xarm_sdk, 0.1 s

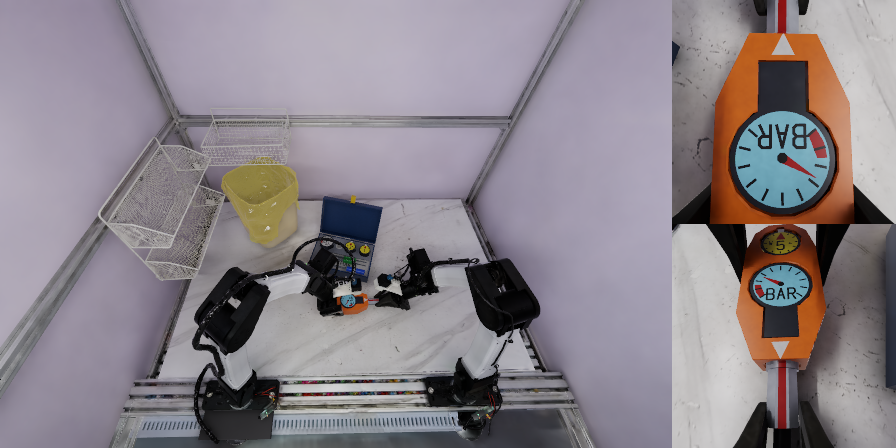R 260 -100 29, -7 80 -59, 100 4 -7, 20. L 254 32 30, -1 -49 -87, -100 -4 3, 68. Camera -128 64 901, 64 -2 -77, -2 -100 2
right.set_servo_cartesian([259.7, -99.8, 29.3, -173.3, -53.3, 87.0])
right.set_gripper_position(179)
left.set_servo_cartesian([253.7, 32.3, 29.9, 178.0, -29.3, -86.9])
left.set_gripper_position(621)

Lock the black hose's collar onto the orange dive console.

right.set_servo_cartesian([258.5, -99.7, 19.6, -174.6, -52.5, 87.7])
right.set_gripper_position(0)
left.set_servo_cartesian([251.8, 29.5, 18.7, 177.3, -30.3, -86.5])
left.set_gripper_position(245)
